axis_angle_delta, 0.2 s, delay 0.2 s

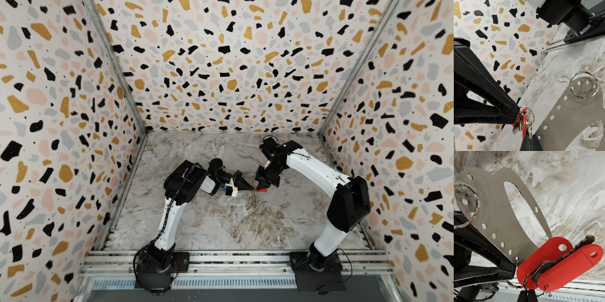R 259 -84 150, -12 36 -93, -38 -88 -29, 2. L 269 -54 124, -44 -90 1, -51 24 -82, 2. Camera -144 77 874, 64 -3 -76, -1 -100 3

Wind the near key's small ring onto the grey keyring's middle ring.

right position: -0.1 -0.1 -0.3; rotation: -0.79 0.55 -0.28 1.1; gripper: 0.0
left position: -0.2 0.1 -0.1; rotation: 0.39 0.52 -0.76 1.0; gripper: 0.0
